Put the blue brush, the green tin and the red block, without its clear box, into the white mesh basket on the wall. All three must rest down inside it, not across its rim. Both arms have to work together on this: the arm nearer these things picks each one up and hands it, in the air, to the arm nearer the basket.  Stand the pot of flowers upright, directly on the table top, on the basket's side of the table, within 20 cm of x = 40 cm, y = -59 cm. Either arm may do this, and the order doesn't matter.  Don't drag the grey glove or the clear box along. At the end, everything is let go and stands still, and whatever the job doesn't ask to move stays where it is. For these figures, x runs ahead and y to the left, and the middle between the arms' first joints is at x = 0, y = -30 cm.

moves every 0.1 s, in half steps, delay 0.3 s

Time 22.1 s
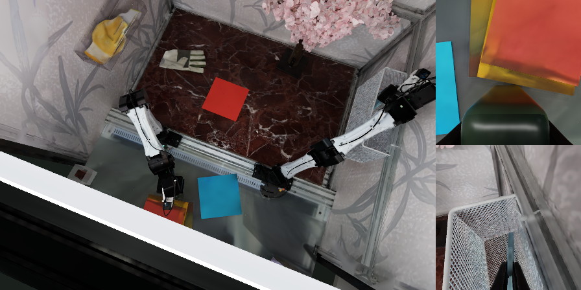C577 R672705347543565563582501442003 L451765252499589455400499501064

R497496499
R497496499
R497494499
R500494500
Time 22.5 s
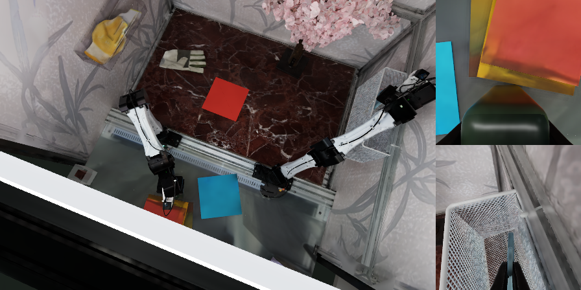C577 R671706347542566562582502442003 L451765252499589455400499501064

R500494500
R500494500
R500494500
R500494500
R500494500
R500494500
R500494500
R500496500
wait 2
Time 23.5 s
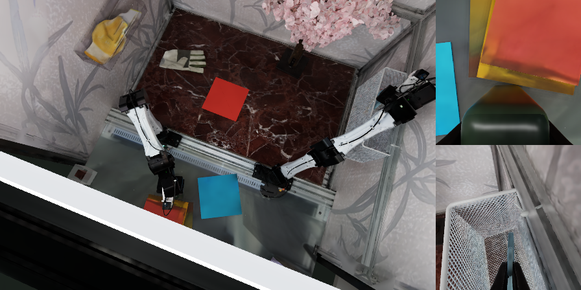C577 R671706347542566562582502442003 L451765252499589455400500502064

hold
R500498500500500500520 L496498506504498500490
R500498500500500500520 L494496513507498501490
R498500501500500500515 L492476518510498503490
R497508499 L493456525512498504490
